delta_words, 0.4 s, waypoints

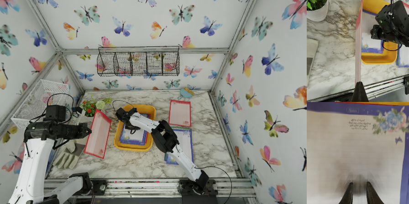R -136 876 493, 6 94 35, 100 -4 -7, 23. L -330 631 327, 33 85 42, 94 -34 -6, 1. Camera 901, -1 77 63, 100 1 0

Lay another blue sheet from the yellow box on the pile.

R right 8 down 6 cw 1 tipright 2 open 1 L right 0 tipaway 0 close 1
